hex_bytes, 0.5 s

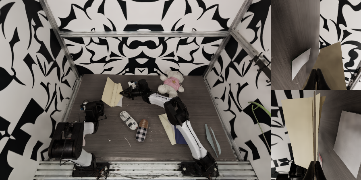R -96 810 607, -97 22 9, 21 98 -4, 0. L -228 794 524, 8 36 93, 3 -93 35, 0. Camera 904, 1 78 62, 100 -1 0

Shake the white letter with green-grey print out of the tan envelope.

7DE56F5F479C7E9814FFF7E482E5777E880180CFFF
